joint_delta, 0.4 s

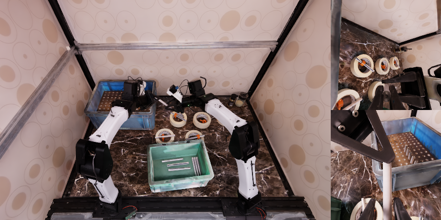R joints 26 123 113 -29 -48 -27, 454 49 231, 15 89 -43, 98 -20 -7, 25. L joints -13 100 89 -22 33 -42, 467 109 272, 57 -68 -45, -11 -61 78, 11. Camera -126 66 886, 64 0 -77, -1 -100 0

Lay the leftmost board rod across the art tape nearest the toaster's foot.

R503513517504500508501 L500500500500500500489
